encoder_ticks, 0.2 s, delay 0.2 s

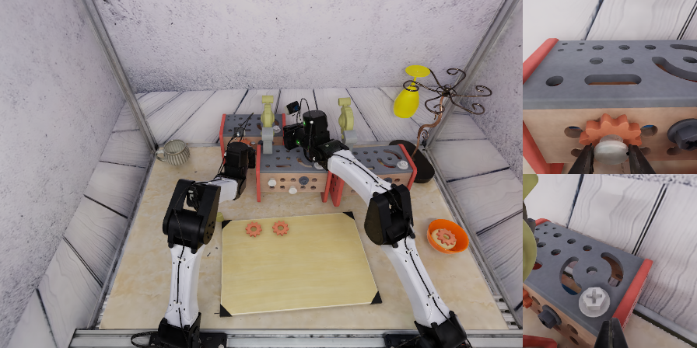R joints 28 151 141 -11 -5 -1, 644 32 185, 81 48 -35, 51 -86 -1, 0. L joints -14 129 81 30 -13 -5, 615 187 126, 96 -3 -27, -3 -100 0, 26. Camera -125 94 848, 65 2 -76, 1 -100 -2
2362,3761,3650,1920,1992,2037,0,1894,3511,2975,2385,1904,1996,26

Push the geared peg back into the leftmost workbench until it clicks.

2363,3789,3638,1888,1999,2039,0,1894,3512,2975,2385,1903,1996,10
